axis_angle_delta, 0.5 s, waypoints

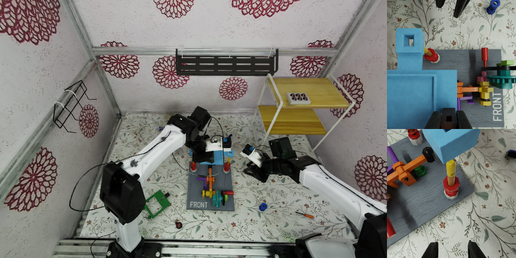R 298 -145 135, 34 53 -78, 83 -56 -1, 33. L 302 18 207, 0 -50 -86, -100 4 -2, 14. Camera -74 76 833, 65 2 -76, 2 -100 -1

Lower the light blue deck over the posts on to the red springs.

right position: 0.0 0.0 0.0; rotation: -0.71 0.65 -0.27 0.1; gripper: 3.2
left position: 0.0 -0.4 -1.6; rotation: 0.49 0.87 0.00 1.7; gripper: 0.0
